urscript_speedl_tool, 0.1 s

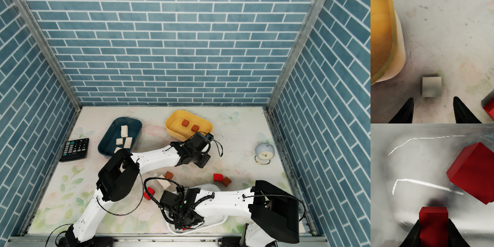R 3 869 223, -8 99 6, 96 7 26, 31. L 88 849 505, 42 79 44, 74 -1 -68, 52. Camera 901, 0 77 64, 100 -1 0

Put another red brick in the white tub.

speedl(in_tool([0.000, 0.000, 0.000, 0.00, 0.00, 0.00]), a=5) # right
rq_move(212) # right
speedl(in_tool([0.005, -0.001, -0.001, 0.00, 0.00, 0.00]), a=5) # left
rq_move(111) # left
